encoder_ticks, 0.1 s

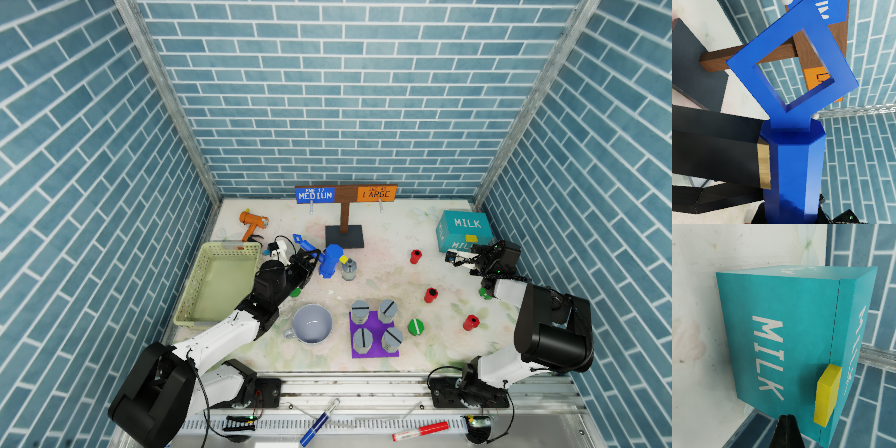R joints -20 90 38 21 -12 -97, 407 -413 107, 86 -9 -51, 51 -5 86, 0. L joints -28 65 24 32 8 -78, 319 113 208, 80 -57 -17, 3 -25 97, 23. Camera -128 61 883, 64 -1 -77, 0 -100 1
1824,3070,2475,2287,1915,942,0,1734,2793,2323,2407,2134,1165,23

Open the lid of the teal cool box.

1837,3143,2522,2323,1924,950,0,1734,2793,2323,2407,2134,1165,0
